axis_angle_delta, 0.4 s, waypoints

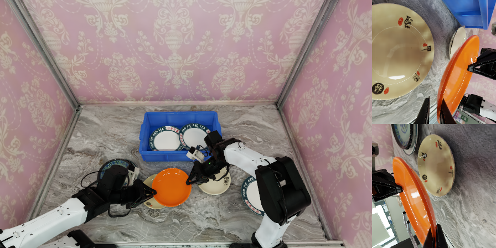R 231 -58 102, -26 73 -63, 21 -59 -78, 4. L 189 80 99, 28 -72 -63, 20 -60 78, 14. Camera -118 -49 887, 63 0 -78, 0 -100 -1

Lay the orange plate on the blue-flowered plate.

right position: -0.1 0.0 0.0; rotation: -0.67 0.74 -0.01 0.2; gripper: 0.0
left position: 0.0 -0.3 0.3; rotation: -0.34 -0.76 -0.56 1.3; gripper: 0.0
